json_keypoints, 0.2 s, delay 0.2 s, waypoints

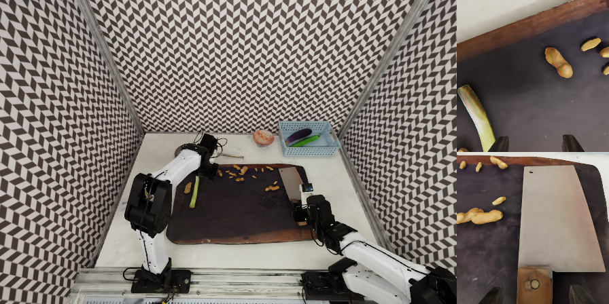R 276 -217 79, 77 10 -62, 14 -99 0, 54. L 396 161 99, 28 -9 -96, -28 -96 0, 42. Camera -101 74 865, 63 0 -77, 1 -100 1
{"right": {"points": [182.8, -229.7, 154.4, 270.6, -180.4, 79.3, 280.8, -253.8, 79.6]}, "left": {"points": [362.9, 171.5, 213.3, 387.4, 131.4, 98.6, 405.0, 190.9, 98.4]}}

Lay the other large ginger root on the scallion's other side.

{"right": {"points": [183.1, -230.0, 153.6, 270.5, -180.0, 78.6, 281.4, -253.0, 78.9]}, "left": {"points": [384.1, 118.3, 212.7, 403.9, 73.0, 99.0, 429.8, 129.8, 98.0]}}
